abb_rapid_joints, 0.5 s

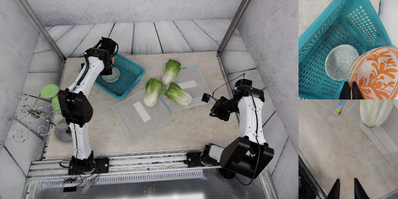R joints -24 72 61 -79 -20 -85, 201 -336 164, 16 29 -94, 87 -49 0, 23. L joints -17 124 120 -63 -22 -109, 501 222 179, 45 27 -85, 88 6 48, 4. Camera -96 2 912, 46 -3 -89, -6 -100 0
T_ROB_R: MoveAbsJ [-24.4,71.9,60.9,-78.6,-20.0,-85.3], vmax, fine, tool0;
T_ROB_R: g_MoveTo 23.0;
T_ROB_L: MoveAbsJ [-17.2,124.0,119.7,-63.2,-22.3,-109.1], vmax, fine, tool0;
T_ROB_L: g_MoveTo 3.8;

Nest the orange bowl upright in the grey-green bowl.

T_ROB_R: g_MoveTo 23.7;
T_ROB_L: MoveAbsJ [-17.2,128.5,113.7,-57.9,-19.0,-106.8], vmax, fine, tool0;
T_ROB_L: g_MoveTo 0.0;
